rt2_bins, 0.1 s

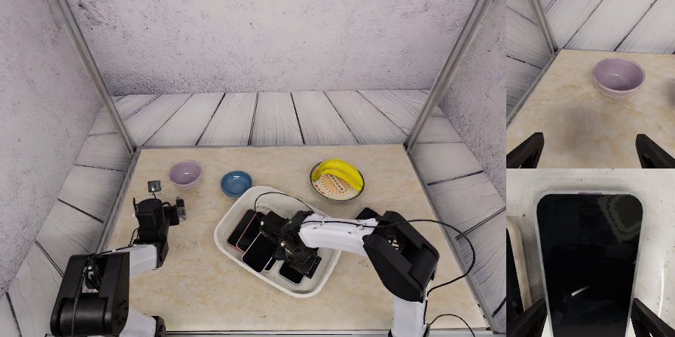R 236 -70 21, 13 -11 -99, -54 -84 3, 75. L 395 345 120, 91 18 -38, 17 -98 -5, 87. Camera -146 37 885, 66 2 -75, 1 -100 -2

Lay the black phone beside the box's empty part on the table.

0 128 127 138 128 128 127 81 128 128 128 128 128 128 0
